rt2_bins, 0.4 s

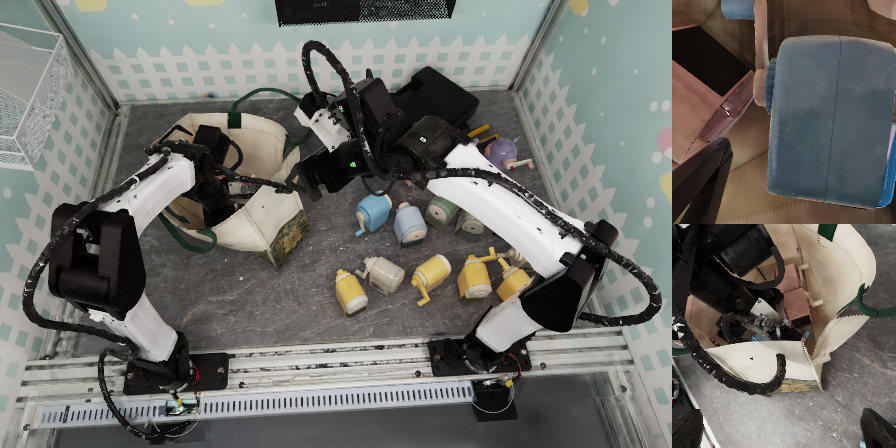R 276 17 294, 35 66 -67, 72 -65 -25, 94. L 310 201 73, 7 -12 -99, -98 -19 -5, 84. Camera -158 1 873, 49 -3 -87, -6 -100 0

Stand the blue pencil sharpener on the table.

0 128 128 128 128 128 128 0 127 128 124 127 129 128 138
